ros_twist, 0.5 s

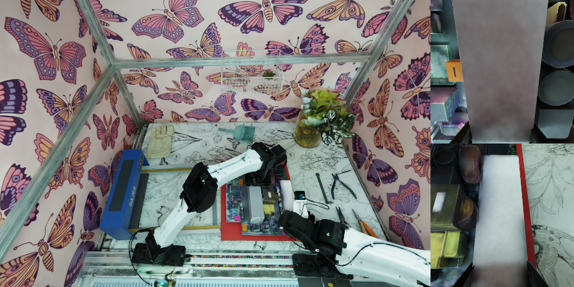R 164 -204 84, 72 3 -69, 4 -100 0, 48. L 281 -67 83, 10 1 -100, 4 -100 -1, 49. Camera -154 45 885, 63 7 -77, 7 -100 -4

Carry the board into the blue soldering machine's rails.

right_twist: {linear: {x: -0.002, y: -0.002, z: 0.025}, angular: {x: -0.02, y: 0.01, z: 0.00}}
right_gripper: {position: 0.003}
left_twist: {linear: {x: -0.004, y: -0.005, z: 0.008}, angular: {x: -0.02, y: 0.04, z: -0.01}}
left_gripper: {position: 0.005}
